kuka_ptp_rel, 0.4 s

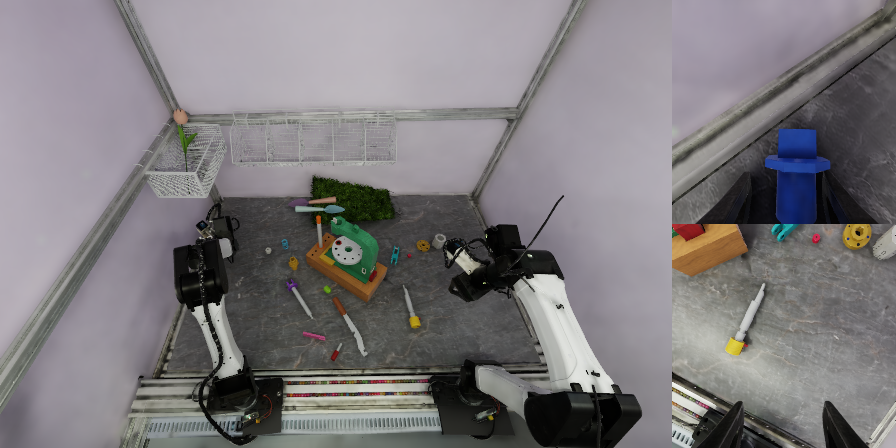R joints -2 64 67 -75 -11 -32, 222 -284 200, 30 18 -94, 50 -87 -1, 53. L joints 10 124 75 -1 -25 -28, 485 504 16, 45 56 -70, 78 -62 0, 48. Camera -113 59 888, 63 -1 -78, -2 -100 0

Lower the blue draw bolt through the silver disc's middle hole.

R: GRIP(52.2)
L: PTP_REL {A1 -0.02, A2 0.04, A3 0.21, A4 -0.38, A5 -0.07, A6 0.00}
L: GRIP(49.1)
